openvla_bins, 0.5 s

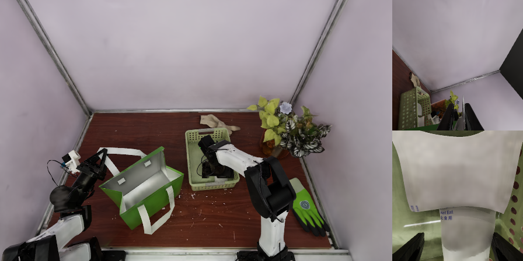R 99 200 934, 13 51 85, 99 -2 -13, 80. L -328 81 751, 42 -84 35, 6 -36 -93, 14. Camera 885, -1 -63 -77

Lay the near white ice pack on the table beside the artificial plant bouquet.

128 128 128 128 128 127 219 128 128 128 128 128 128 0
